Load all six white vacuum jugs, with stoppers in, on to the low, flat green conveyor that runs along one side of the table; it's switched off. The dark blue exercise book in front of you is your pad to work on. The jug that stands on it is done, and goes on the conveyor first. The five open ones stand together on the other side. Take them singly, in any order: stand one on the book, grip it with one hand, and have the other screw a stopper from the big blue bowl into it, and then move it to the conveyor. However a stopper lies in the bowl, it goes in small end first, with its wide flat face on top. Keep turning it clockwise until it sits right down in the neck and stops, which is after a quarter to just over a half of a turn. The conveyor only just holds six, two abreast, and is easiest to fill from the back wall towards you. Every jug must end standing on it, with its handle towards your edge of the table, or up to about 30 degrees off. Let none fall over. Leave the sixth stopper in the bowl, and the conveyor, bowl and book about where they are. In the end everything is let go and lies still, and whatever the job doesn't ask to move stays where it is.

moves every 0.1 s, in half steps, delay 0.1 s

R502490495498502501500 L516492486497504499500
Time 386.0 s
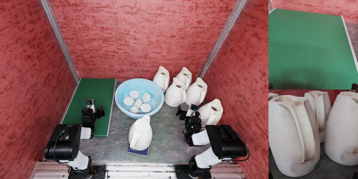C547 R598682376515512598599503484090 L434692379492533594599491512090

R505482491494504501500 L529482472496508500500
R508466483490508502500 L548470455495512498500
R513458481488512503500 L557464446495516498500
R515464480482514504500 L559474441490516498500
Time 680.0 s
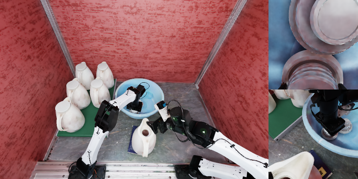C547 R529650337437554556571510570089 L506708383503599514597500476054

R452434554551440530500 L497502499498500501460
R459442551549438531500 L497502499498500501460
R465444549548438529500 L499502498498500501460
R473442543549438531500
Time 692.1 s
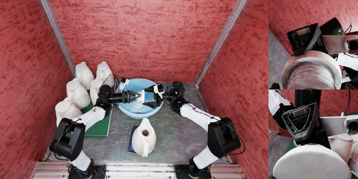C547 R517640361400504499498478597077 L510639363599495512502414449075

R518500472529496481490 L434482450505490502500
R504500470523494483490 L456476450507494501500
R499502468522492481490 L479482439509490509500
R493512464521492478490 L495504434505482515500
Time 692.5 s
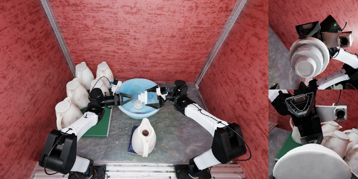C547 R520639358401511500496465593077 L501635356598495517505417445075

R488514459522490475490 L497522425500474520500
R490510452523490472490 L505536423498472525500
R494508448524488470490 L508552435496470530500
R497510449522488471490 L510568449491470535500
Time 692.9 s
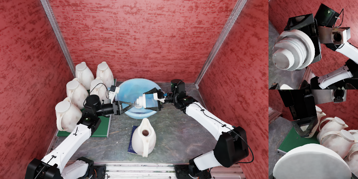C547 R517640352403524498486454588077 L502634340596501526517420442075

R501510449521488469490 L510578454489470540500
R502512446519488465490 L509580452489468544500
R506510454517488469490 L505572463490470542500
R508506453518488466490 L500564461493468544500
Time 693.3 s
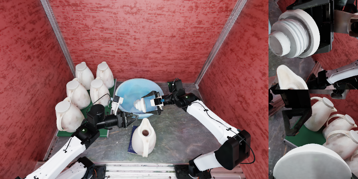C547 R516641345408539496474446580077 L506641328592518534534423446075

R509508452518488461490 L497556460495464548500
R509506461512490468490 L495536469499470538500
R511508460512490464490 L489516470503466536500
R514516463514490459490 L482512473503460536500
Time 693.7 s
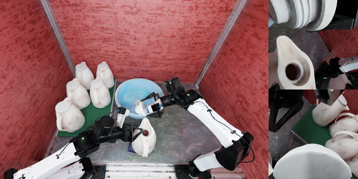C547 R516640339415553496461442571077 L508649318583537541554432451075

R513516461516488453490 L489512450504460538500
R511520460517488449490 L488516448504456540500
R515528474508492459490 L479518483505456531500
R518532477506494460490 L479530492507452530500
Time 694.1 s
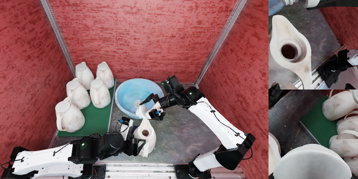C547 R516639333427568499445442560077 L511651303573551545568445452075

R519532478506494460490 L482538488509452529500
R514524478508494464490 L491528469511460524500
R512522473508492464490 L499532468513460520492
R516524473508492464490 L499542474516458521492
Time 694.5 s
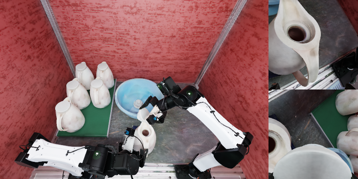C547 R518641330439579503434447554077 L512659296556560557583460461072

R517522475510492463490 L504542474519460518495
R517524475510492463490 L510540478518464516500
R517524479509494465490 L508534488518468512500
R516522482506496469490 L508524494516472506500
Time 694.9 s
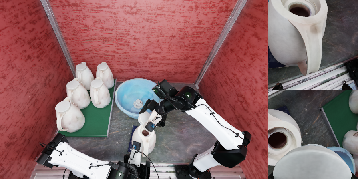C547 R519643326451587507424454545077 L516669289539563567592474471068

R516520486506496473490 L505518496515478504500
R513518490503496477490 L505512496515482504500
R510514493499498483490 L501502502512488503500
R509514490501498482490 L502500504512490503500
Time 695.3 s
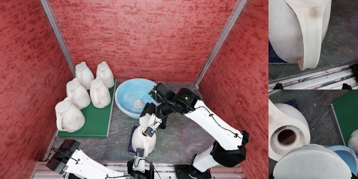C547 R520644324460591510419459542077 L518673287532561572595477477068

R510514487502496479490 L500498504512492503500
R507514482503494477490 L503502503512492503500
R509514485505494476490 L505506502511494506500
R511516486503496477490 L503504503511494506500
